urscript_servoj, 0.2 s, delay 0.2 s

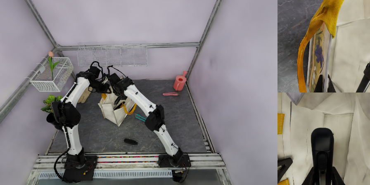R joints 45 133 145 -76 12 71, 403 49 205, 45 16 -88, -40 -84 -37, 27. L joints -11 119 119 -72 27 5, 439 144 190, 17 -50 -85, -37 -83 41, 5. Camera -124 -86 878, 63 1 -78, -1 -100 -2
servoj([0.7868, 2.3224, 2.5323, -1.3204, 0.2055, 1.2340]) # right
rq_move(181) # right
servoj([-0.1906, 2.0762, 2.0735, -1.2568, 0.4721, 0.0832]) # left
rq_move(242) # left

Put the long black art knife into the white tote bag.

servoj([0.7907, 2.3390, 2.3415, -1.1144, 0.1012, 1.2397]) # right
rq_move(255) # right
rq_move(255) # left
